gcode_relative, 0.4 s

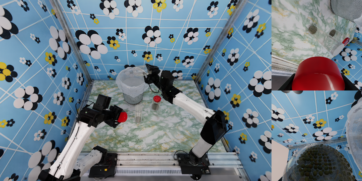R 462 12 396, 83 55 5, -9 22 -97, 67. L 193 170 251, 34 -50 -80, 76 -36 55, 69. Camera -118 77 881, 64 0 -77, 0 -100 0

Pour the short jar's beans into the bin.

T1 G91 G1 X55.4 Y-2.0 Z1.7 A-4.4 B-2.5 C0.3 S25.4
T2 G91 G1 X-7.2 Y6.3 Z-50.8 A6.5 B5.9 C2.5 S27.9
